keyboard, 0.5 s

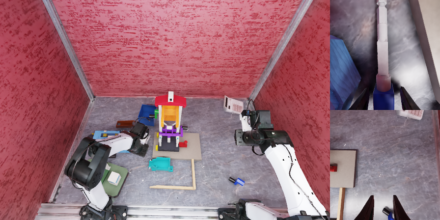R 349 671 404, 1 85 53, 100 0 -1, 27. L -130 880 436, 10 97 24, 93 0 -36, 46. Camera 898, 0 76 65, 100 -1 0

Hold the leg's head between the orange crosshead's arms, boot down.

L> a31 r58 s14 k2 e10 j3
